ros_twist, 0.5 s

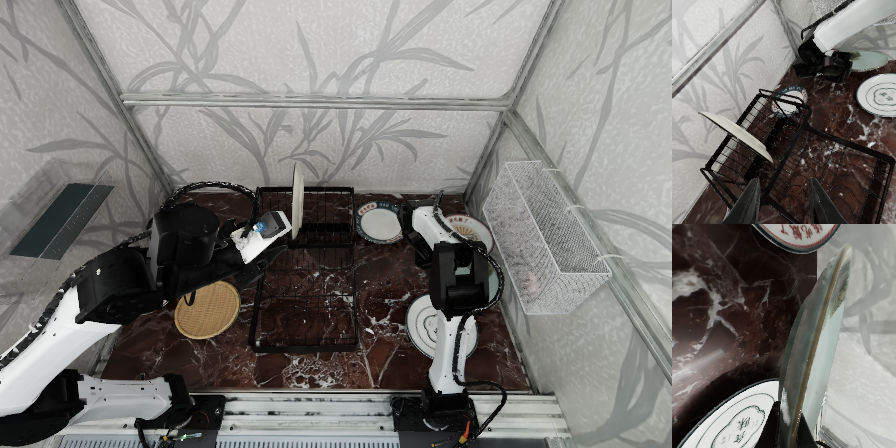R 354 -386 103, -15 -66 -73, -11 -72 68, 7. L 210 49 422, 67 -61 -43, -75 -52 -42, 35. Camera -128 -59 883, 64 0 -77, 1 -100 1

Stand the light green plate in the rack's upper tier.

right_twist: {linear: {x: -0.103, y: 0.165, z: 0.150}, angular: {x: 0.23, y: -0.11, z: 1.16}}
right_gripper: {position: 0.000}
left_twist: {linear: {x: -0.132, y: 0.016, z: 0.002}, angular: {x: 0.73, y: -0.43, z: -0.77}}
left_gripper: {position: 0.036}
